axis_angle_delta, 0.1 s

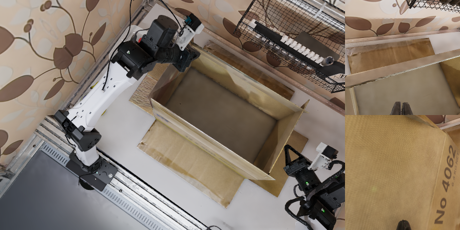R 414 -262 221, 59 69 -42, 26 -66 -71, 0. L 487 152 331, 62 -49 -62, -35 -87 34, 0. Camera 157 21 1065, 17 12 -98, 54 -84 -1

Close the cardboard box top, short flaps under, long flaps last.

right position: -0.2 0.2 2.0; rotation: -0.26 -0.92 0.31 5.8
left position: 1.0 0.5 -3.3; rotation: 0.74 -0.63 0.23 4.5
